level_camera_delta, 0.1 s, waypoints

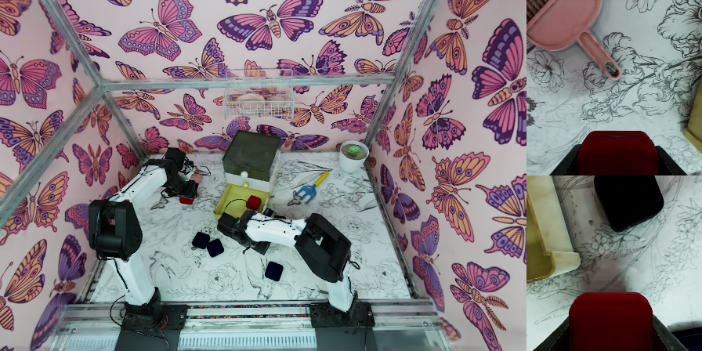R -29 842 365, 20 92 33, 85 0 -52, 60. L -323 791 543, 5 97 24, 98 -1 -18, 55. Camera 895, -2 78 63, 100 2 0

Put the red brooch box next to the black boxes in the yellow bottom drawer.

R518466511501473501496 L547489461502497500496
